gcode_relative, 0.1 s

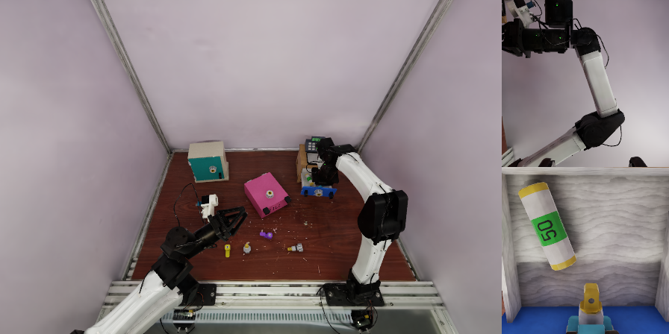R 404 -237 136, 18 -3 -98, -10 -99 1, 15. L 169 96 316, 50 -85 17, -18 9 98, 46. Camera -112 59 873, 64 1 -77, 0 -100 -2

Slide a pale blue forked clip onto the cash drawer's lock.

T1 G91 G1 X0.2 Y0.8 Z-4.8 A0.4 B0.2 C0.0 S0.0
T2 G91 G1 X0.0 Y0.0 Z0.0 A0.0 B0.0 C0.0 S46.7
